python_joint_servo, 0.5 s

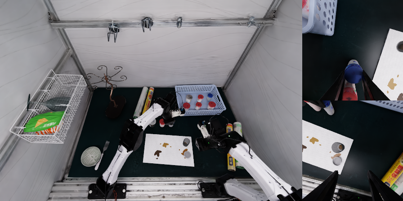R joints 20 62 51 -59 2 4, 217 -230 131, 33 9 -94, 27 -96 0, 65. L joints -39 142 131 -63 15 39, 399 -72 58, 5 -37 -93, -98 -17 2, 38. Camera -83 62 905, 62 0 -78, -1 -100 -1
right.servo_j([0.348, 1.076, 0.889, -1.034, 0.030, 0.075])
right.gripper.move(0.065)
left.servo_j([-0.689, 2.473, 2.292, -1.093, 0.254, 0.678])
left.gripper.move(0.038)

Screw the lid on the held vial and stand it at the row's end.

right.servo_j([0.346, 1.077, 0.889, -1.034, 0.030, 0.076])
right.gripper.move(0.066)
left.servo_j([-0.686, 2.486, 2.317, -1.104, 0.238, 0.681])
left.gripper.move(0.031)
